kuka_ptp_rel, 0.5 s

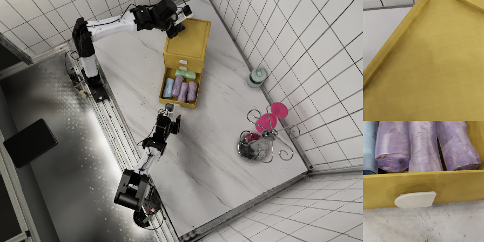R joints 43 82 32 12 3 -7, 278 -49 87, 60 51 -62, 71 -69 12, 59. L joints -5 101 93 -39 0 0, 487 264 236, 69 -6 -73, -9 -100 0, 0. Camera 163 -364 1391, 10 20 -97, 89 -45 0

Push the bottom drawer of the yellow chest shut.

R: PTP_REL {A1 -3.95, A2 27.33, A3 -0.74, A4 34.13, A5 -7.54, A6 0.51}
R: GRIP(59.7)
